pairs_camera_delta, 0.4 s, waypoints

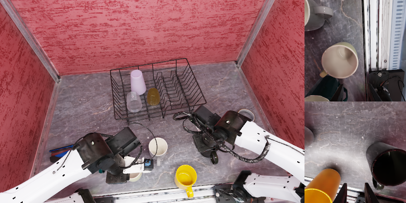R 199 172 734, -7 42 90, 95 -26 19, 26. L -94 253 649, 19 56 80, 1 82 -58, 36. Camera 854, -2 -56 -83

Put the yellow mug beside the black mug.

R: position x=-40 y=+46 z=-41 rotation rx=+0.1 ry=-21.2 rz=-33.9 grip=+10 | L: position x=+18 y=+22 z=+20 rotation rx=+0.3 ry=+0.2 rz=+1.5 grip=-1
